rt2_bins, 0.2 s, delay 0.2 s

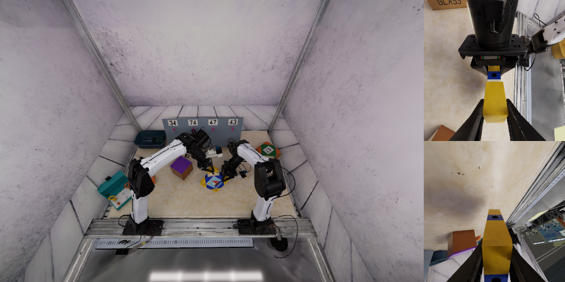R 233 -130 132, -35 50 -79, -93 -11 35, 30. L 253 -65 209, -24 -57 -78, -93 -11 36, 30. Camera -142 -67 893, 66 0 -75, 0 -100 0

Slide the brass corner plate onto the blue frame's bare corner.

0 128 128 128 128 128 128 255 128 128 127 128 128 128 188
